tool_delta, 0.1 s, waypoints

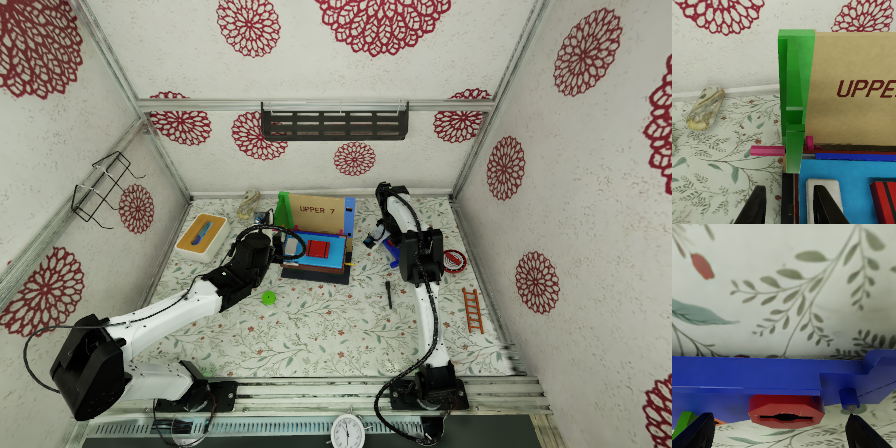R 214 844 630, 24 97 6, -47 6 88, 76. L -182 647 498, 11 34 93, 99 1 -11, 28. Camera 879, 0 77 64, 100 0 0

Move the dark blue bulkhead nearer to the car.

R502502506499501500501 L500500500500500500501
